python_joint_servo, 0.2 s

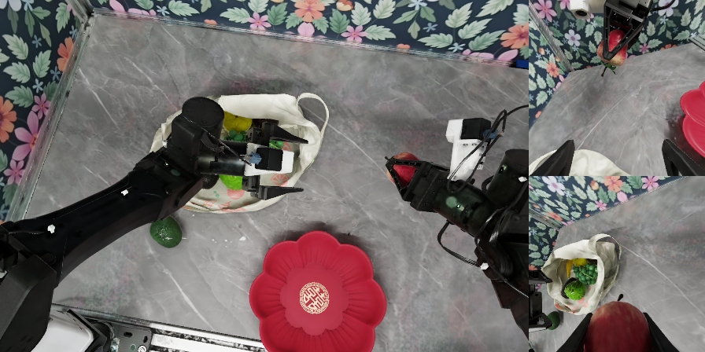R joints 5 79 54 -17 -30 21, 377 -195 189, 60 54 -59, 17 -81 -56, 47. L joints -26 105 59 24 54 36, 357 -20 178, 13 -96 -24, -96 -6 -29, 78. Camera 166 1 732, 28 6 -96, 16 -99 -1
right.servo_j([0.080, 1.384, 0.951, -0.294, -0.521, 0.358])
right.gripper.move(0.047)
left.servo_j([-0.448, 1.837, 1.036, 0.411, 0.938, 0.626])
left.gripper.move(0.078)

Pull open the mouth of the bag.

right.servo_j([-0.072, 1.534, 0.965, -0.137, -0.466, 0.123])
right.gripper.move(0.004)
left.servo_j([-0.512, 1.716, 0.913, 0.474, 0.489, 0.328])
